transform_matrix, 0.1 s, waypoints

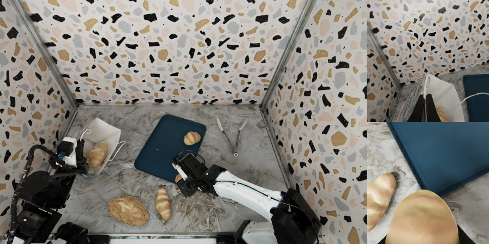R 209 -89 87, 33 30 -90, 65 -76 -1, 57. L 238 265 335, 100 -8 4, -6 -96 -27, 3. Camera -137 -64 879, 65 -2 -76, -1 -100 1
right matrix: 0.681 0.655 0.329 0.209 0.583 -0.756 0.298 -0.089 0.443 -0.011 -0.896 0.087; gripper: 0.057
left matrix: -0.062 -0.065 0.996 0.238 -0.264 -0.961 -0.079 0.265 0.962 -0.268 0.043 0.335; gripper: 0.003

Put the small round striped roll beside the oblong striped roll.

right matrix: 0.716 0.613 0.333 0.147 0.548 -0.790 0.276 -0.098 0.433 -0.015 -0.901 0.072; gripper: 0.054
left matrix: -0.062 -0.067 0.996 0.239 -0.264 -0.961 -0.081 0.265 0.962 -0.268 0.041 0.334; gripper: 0.000
